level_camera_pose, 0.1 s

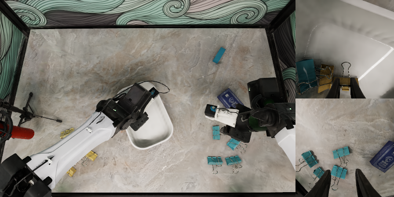R 256 637 108, -21 97 8, 37 0 93, 37. L -40 706 165, 20 95 25, 69 5 -72, 19. Camera 753, -1 95 30, 100 1 0
R564659277479597508537500593037 L490677291520595525569505428019

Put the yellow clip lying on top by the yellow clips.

L490664292520595525569505428000
